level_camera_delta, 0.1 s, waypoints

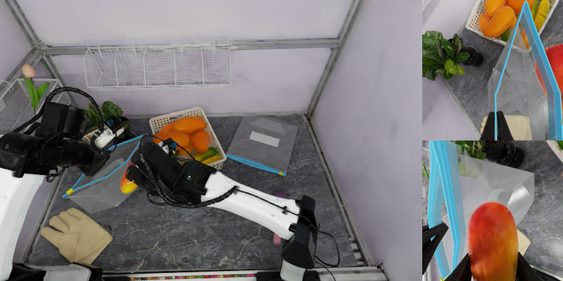R -212 577 354, -68 56 46, 58 80 -13, 48. L -302 537 390, 10 82 56, 72 33 -61, 1. Camera 875, 0 77 63, 100 1 0

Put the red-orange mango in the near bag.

R498467495498504514496 L500500500501500500499
